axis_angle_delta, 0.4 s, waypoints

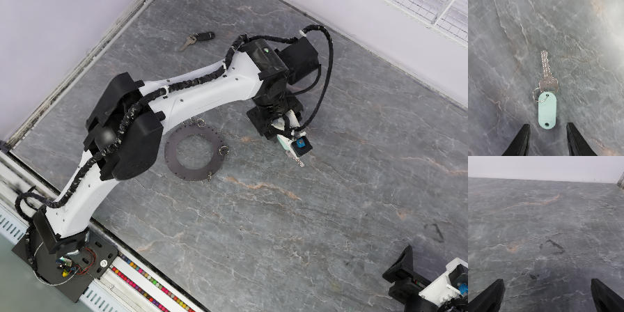R 374 -311 62, 89 6 -45, 7 -100 1, 90. L 444 74 36, -1 -36 -93, -91 40 -15, 36. Camera 169 7 769, 22 16 -96, 58 -81 0

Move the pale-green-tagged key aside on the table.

left position: 0.3 -0.7 -1.6; rotation: 0.38 0.92 -0.07 6.3; gripper: 3.6
